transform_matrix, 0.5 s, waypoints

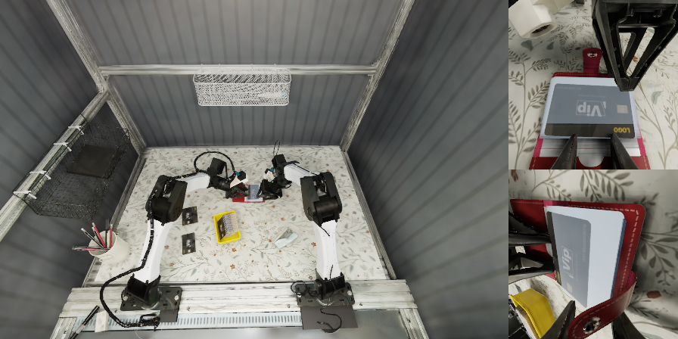R 405 -100 25, -3 57 -82, 2 -82 -57, 31. L 439 -22 17, -5 -85 -52, -100 2 5, 32. Camera -124 -59 886, 63 -1 -78, -2 -100 -1
right matrix: 0.999 0.018 -0.026 0.405 0.030 -0.821 0.570 -0.100 -0.011 -0.570 -0.821 0.025; gripper: 0.031
left matrix: 0.032 -0.998 -0.046 0.439 -0.520 0.023 -0.854 -0.022 0.854 0.051 -0.518 0.017; gripper: 0.032

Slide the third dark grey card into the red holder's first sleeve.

right matrix: 0.999 0.013 -0.034 0.401 0.030 -0.840 0.542 -0.105 -0.021 -0.543 -0.840 0.020; gripper: 0.032
left matrix: -0.004 -0.999 -0.045 0.442 -0.503 0.041 -0.863 -0.032 0.864 0.019 -0.503 0.021
